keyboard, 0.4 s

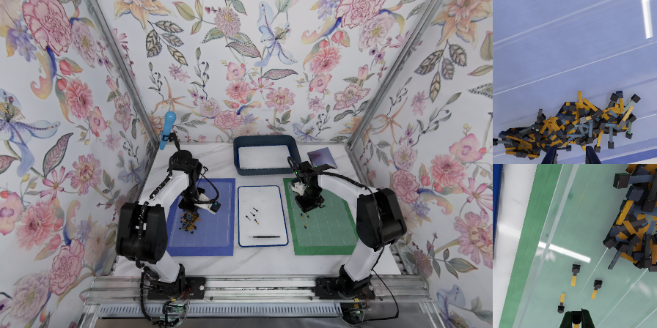R 265 810 425, 2 100 -5, 92 0 40, 6. L -202 782 415, 0 100 0, -33 0 -95, 21. Camera 873, 1 76 64, 100 -1 0

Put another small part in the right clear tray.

R> d32 f15 w1 e6 x5
